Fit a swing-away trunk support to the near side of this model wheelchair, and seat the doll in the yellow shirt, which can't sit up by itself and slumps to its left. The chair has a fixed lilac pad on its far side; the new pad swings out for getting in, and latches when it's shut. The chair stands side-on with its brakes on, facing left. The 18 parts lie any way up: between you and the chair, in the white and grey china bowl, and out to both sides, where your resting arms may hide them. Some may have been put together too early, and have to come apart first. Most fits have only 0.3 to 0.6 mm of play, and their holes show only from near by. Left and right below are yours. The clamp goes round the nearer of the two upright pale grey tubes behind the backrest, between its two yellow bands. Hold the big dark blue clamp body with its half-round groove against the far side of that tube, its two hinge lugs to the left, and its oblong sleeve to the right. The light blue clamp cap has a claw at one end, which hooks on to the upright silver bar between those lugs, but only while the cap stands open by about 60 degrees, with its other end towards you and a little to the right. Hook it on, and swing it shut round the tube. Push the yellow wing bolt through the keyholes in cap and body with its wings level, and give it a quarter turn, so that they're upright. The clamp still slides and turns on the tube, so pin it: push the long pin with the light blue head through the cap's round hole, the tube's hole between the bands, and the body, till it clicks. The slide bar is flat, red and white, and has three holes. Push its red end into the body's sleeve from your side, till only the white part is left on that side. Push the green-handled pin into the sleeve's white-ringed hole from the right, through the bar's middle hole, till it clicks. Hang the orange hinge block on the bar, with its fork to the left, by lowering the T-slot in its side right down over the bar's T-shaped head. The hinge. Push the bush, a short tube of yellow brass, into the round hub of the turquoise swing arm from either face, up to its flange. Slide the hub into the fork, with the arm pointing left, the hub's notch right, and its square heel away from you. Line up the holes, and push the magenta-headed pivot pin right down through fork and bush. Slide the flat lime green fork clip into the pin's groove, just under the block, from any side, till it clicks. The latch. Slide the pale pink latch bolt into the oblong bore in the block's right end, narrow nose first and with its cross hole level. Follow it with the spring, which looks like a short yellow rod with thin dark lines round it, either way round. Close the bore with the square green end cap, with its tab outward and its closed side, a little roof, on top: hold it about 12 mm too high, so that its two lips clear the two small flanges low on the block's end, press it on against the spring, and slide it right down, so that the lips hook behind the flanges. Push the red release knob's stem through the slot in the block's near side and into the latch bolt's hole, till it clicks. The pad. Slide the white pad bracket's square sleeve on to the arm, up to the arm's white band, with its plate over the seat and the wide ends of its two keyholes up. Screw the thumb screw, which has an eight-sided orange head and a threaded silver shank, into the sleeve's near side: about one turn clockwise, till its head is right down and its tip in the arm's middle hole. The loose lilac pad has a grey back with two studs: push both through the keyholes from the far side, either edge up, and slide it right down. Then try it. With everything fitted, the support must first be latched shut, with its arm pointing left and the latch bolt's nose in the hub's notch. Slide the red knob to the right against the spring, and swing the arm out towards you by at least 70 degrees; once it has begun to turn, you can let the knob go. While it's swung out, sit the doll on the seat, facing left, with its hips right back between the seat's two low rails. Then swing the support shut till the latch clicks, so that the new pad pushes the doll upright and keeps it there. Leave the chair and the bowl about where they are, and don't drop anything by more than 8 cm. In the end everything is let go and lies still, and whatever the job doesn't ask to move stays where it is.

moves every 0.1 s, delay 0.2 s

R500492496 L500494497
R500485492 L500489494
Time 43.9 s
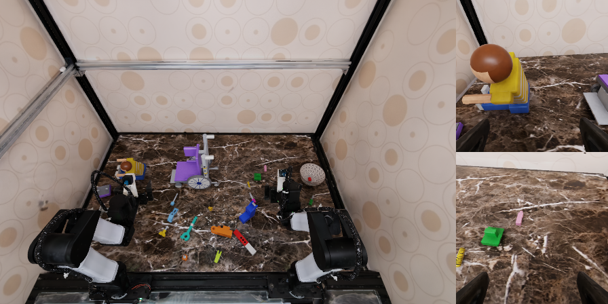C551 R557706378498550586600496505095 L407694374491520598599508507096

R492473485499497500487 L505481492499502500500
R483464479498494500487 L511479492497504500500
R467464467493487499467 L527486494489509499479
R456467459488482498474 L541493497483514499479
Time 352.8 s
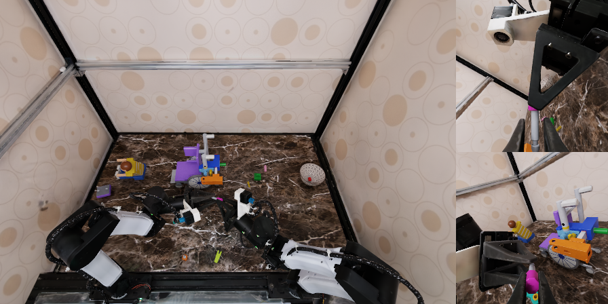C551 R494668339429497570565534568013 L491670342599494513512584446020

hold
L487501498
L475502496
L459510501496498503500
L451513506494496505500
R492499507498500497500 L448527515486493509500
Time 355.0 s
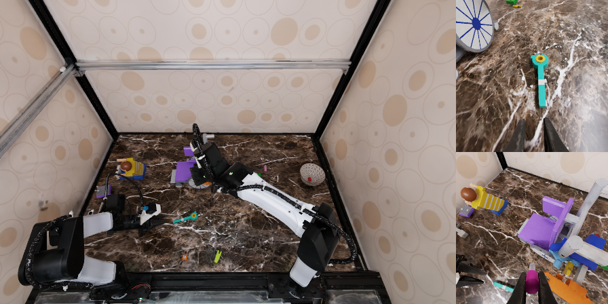C551 R474659367454568558583509555013 L439711338582551527530502405020

R519521493485500480500 L504501498496499498500
R512524497488500485500 L502501497497499498500
R506525500491500489500 L502501495496500498500
R504520500494500492500 L502501494497500498500
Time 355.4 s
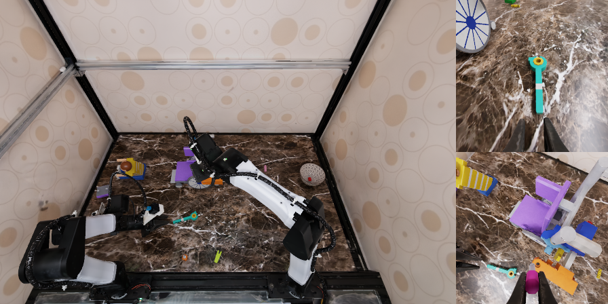C551 R476661367464579550584504554013 L441712339582551528531501405020

R504512500496500495500 L503501493496500498500
R504505499498500496500 L502500494497500498500
R504502500498500497500 L502500495
R504502500498500497500 L502499496
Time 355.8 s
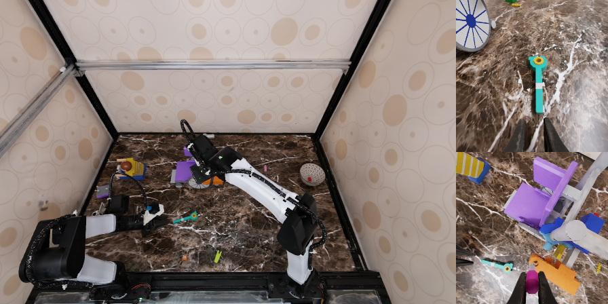C551 R477666367469583546584502554013 L441712339582551527532500405020

R504502499498500497500 L502499497
R503503500499500497500 L502498498
R502505499 L502497499
R502505500 L501497500
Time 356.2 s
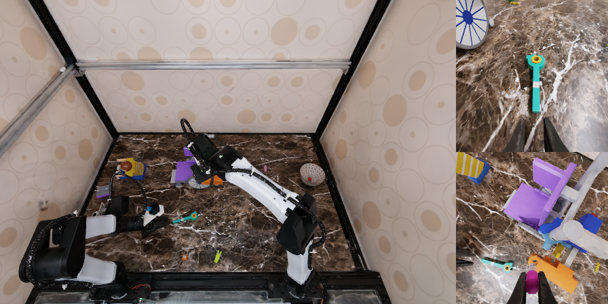C551 R477665367469584545584501554013 L441713338582551527532498405020

R501502500 L501497500
L501498500
R500498501 L500498501
hold
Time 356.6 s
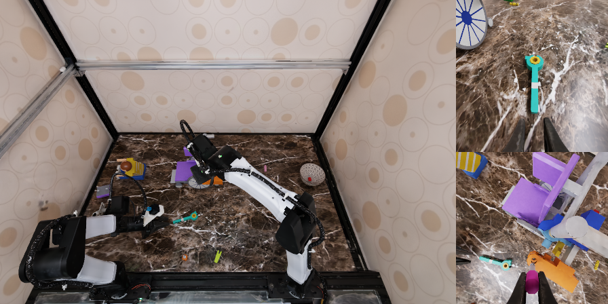C551 R478667366471585544584500555013 L441713337582550526532497405020

hold
hold
hold
L508504503
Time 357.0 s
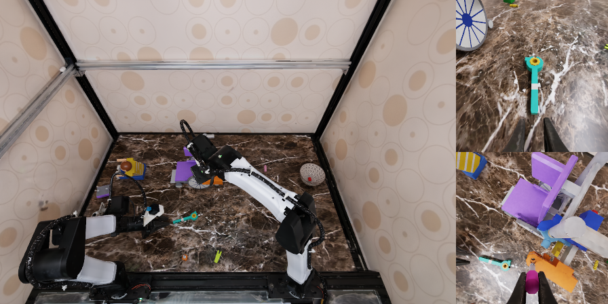C551 R478667367471585545584500554013 L441712337583550526532497405020

L514507505500501501500
L513508505
L510509509500499501500
L507510510501498502500
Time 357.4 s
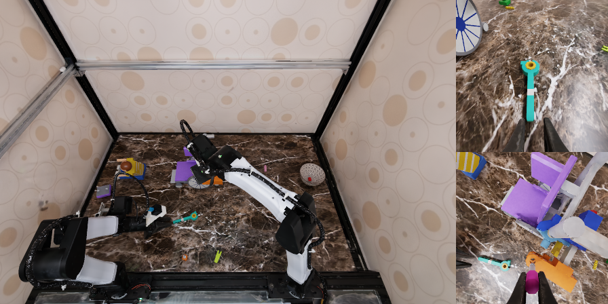C551 R478667367471585545584500554013 L446713337584549523528497404020

L508511509501498502500
L506510509501497503500
L503509510501497503500
L502509510501497503500
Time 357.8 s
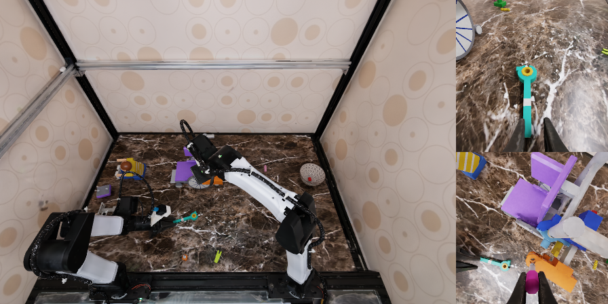C551 R478667367471585545584500554013 L449714337585548522527497404020

L501511509501497503500
L502513508501497504500
L501511507501497504500
L499510506500497504500
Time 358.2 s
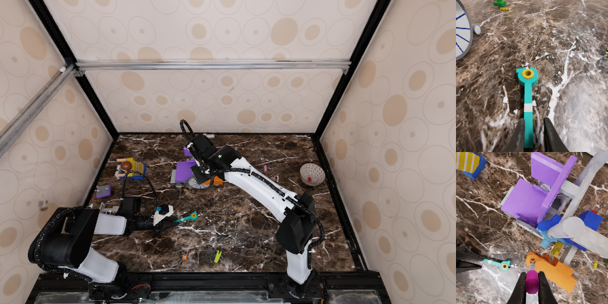C551 R478667367471585545584500554013 L450715338585548522527497404020

L497510505499496504500
L496509504499497504500
L497508504500497503500
L497508504500498503500
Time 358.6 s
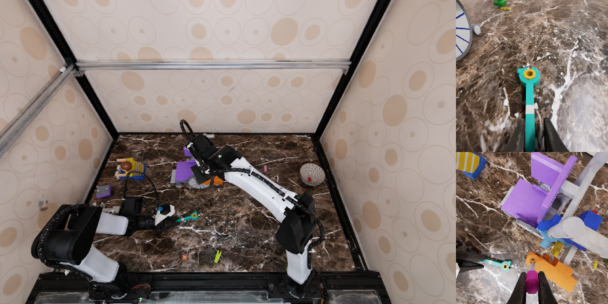C551 R478667367471585545584500554013 L451716339585548523527498404020

L497506503500498503500
L498503503
L499501502
hold
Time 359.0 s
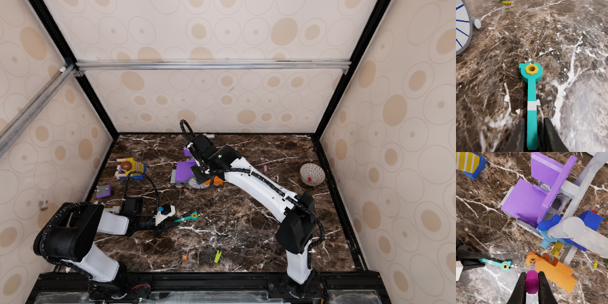C551 R478667367471585545584500554013 L450718340583550524529498404020

hold
hold
hold
L500499499500500499495
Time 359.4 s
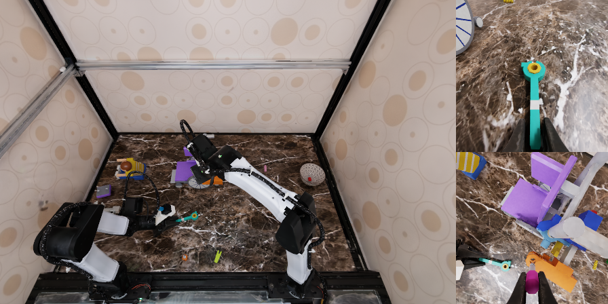C551 R478667367471585545584500554013 L450718340583551525529499404020

L500499500500500499495
L500500500500500500491
L500499500500500500492
L501499500500500500493
L500499500500500500495
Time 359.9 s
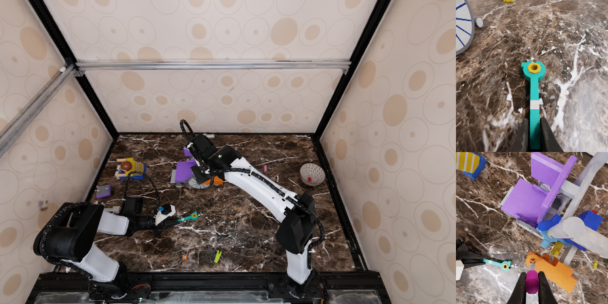C551 R478667367471585545584500554013 L450718340583551525529499404012

L500499500500500500495
L500500500500500500495
L500499500500500500505
hold
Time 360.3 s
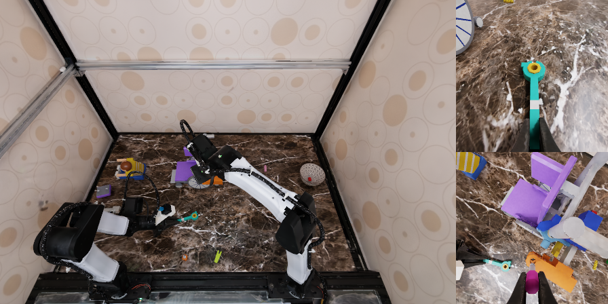C551 R478667367471585545584500554013 L450718340583551525529499404010

hold
hold
L500490500
L500481500
L499471510501502500500
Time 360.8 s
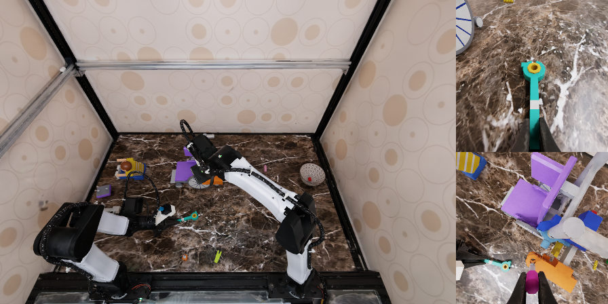C551 R478667367471585545584500554013 L450718340583551525530498404010

L499466519501504501500
L496464531500508503500
L493463533499511503500
L490464532498512503500
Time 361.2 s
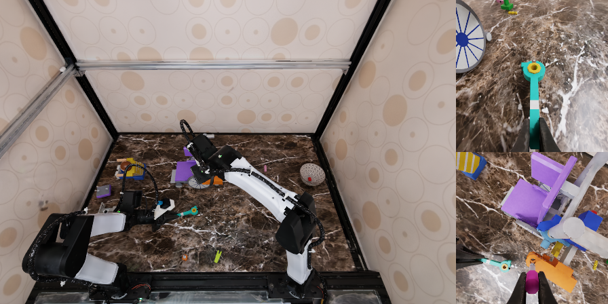C551 R478667367471585545584500554013 L450708346582551524527502404010

L489468525496514501500
L490470516495514500500
L491468513496514498500
L495468508496513496500
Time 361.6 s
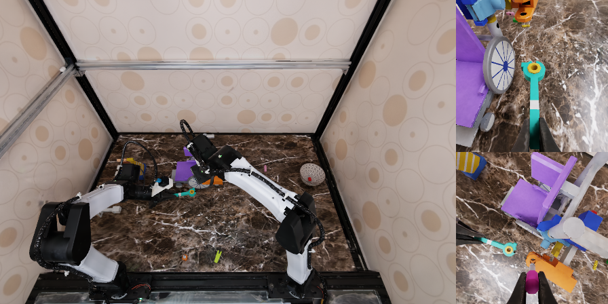C551 R478667367471585545584500554013 L447696360582555519519507402010

L498468505497512495500
L508476500496510494500
L516481498496508494500
L521489496496505494500
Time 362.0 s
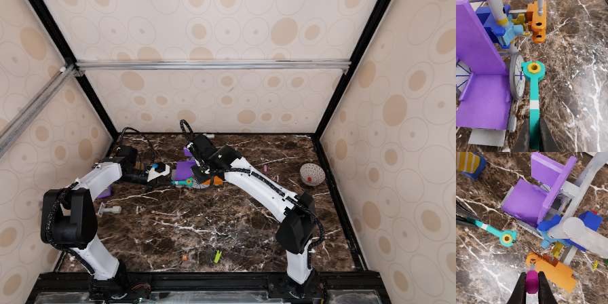C551 R478667367471585545584500554013 L445685368583555510507509401010

L524494497497504495500
L517496499497502495500
L510496501498500495500
L504496502498499496500
